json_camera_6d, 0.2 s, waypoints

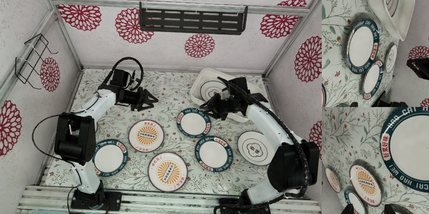R 195 10 873, -62 13 77, 59 72 35, 27. L -35 -18 888, 86 19 47, 49 -54 -68, 38. Camera 900, 2 -56 -83
{"right": {"position": [0.195, 0.010, 0.873], "rotation": [0.514, -0.679, 0.524, 0.593, 0.723, 0.354], "gripper": 0.027}, "left": {"position": [-0.035, -0.018, 0.888], "rotation": [-0.124, -0.818, 0.562, 0.494, -0.542, -0.680], "gripper": 0.038}}

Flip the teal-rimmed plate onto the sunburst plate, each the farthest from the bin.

{"right": {"position": [0.177, 0.028, 0.869], "rotation": [0.540, -0.674, 0.504, 0.599, 0.729, 0.332], "gripper": 0.028}, "left": {"position": [-0.035, -0.018, 0.888], "rotation": [-0.124, -0.818, 0.562, 0.494, -0.542, -0.680], "gripper": 0.038}}
